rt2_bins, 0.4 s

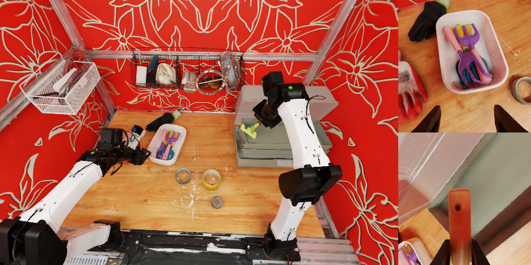R 417 -275 279, 44 -8 -89, -70 -65 -29, 23. L 323 235 163, 63 -29 -72, -42 -91 1, 60. Camera -98 -34 794, 65 3 -76, 4 -100 -1

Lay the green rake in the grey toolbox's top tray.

0 141 92 104 127 128 89 255 128 128 128 128 128 128 91
